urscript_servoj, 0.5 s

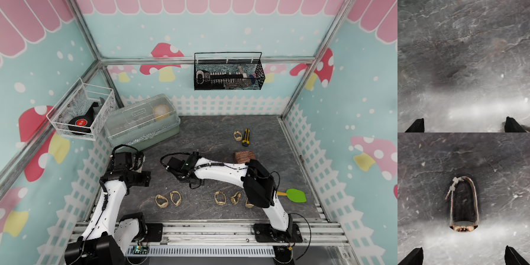R joints 65 124 100 -60 19 73, 234 70 73, 34 -6 -94, -15 -99 1, 70. L joints 10 55 36 -46 7 15, 221 325 100, 42 -4 -91, -9 -100 0, 71. Camera -122 47 861, 64 0 -77, 0 -100 0
servoj([1.1390, 2.1697, 1.7529, -1.0509, 0.3393, 1.2655]) # right
rq_move(56) # right
servoj([0.1786, 0.9684, 0.6263, -0.7997, 0.1287, 0.2646]) # left
rq_move(56) # left

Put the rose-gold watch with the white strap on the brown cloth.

servoj([1.1236, 2.1875, 1.7204, -0.9960, 0.3293, 1.2414]) # right
rq_move(52) # right
rq_move(53) # left
